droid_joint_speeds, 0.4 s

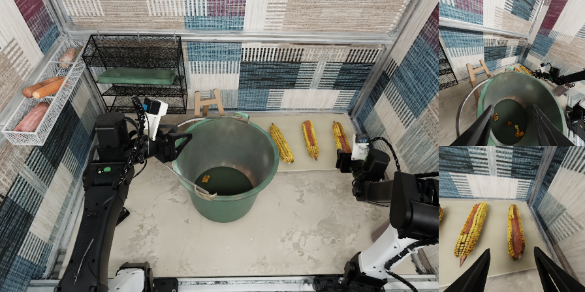R joints -16 98 35 42 -8 -11, 437 -409 99, 92 -13 -36, -9 -99 12, 71. L joints 1 61 64 -23 49 1, 315 183 353, 63 -74 -24, -70 -67 26, 59. Camera -147 94 885, 62 -2 -79, -2 -100 1

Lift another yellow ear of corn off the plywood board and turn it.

[0.08, 0.08, 0.68, -1.09, -0.08, 0.10, 0.23, 0.00, 0.00, 0.00, 0.00, 0.00, 0.00, 0.37]
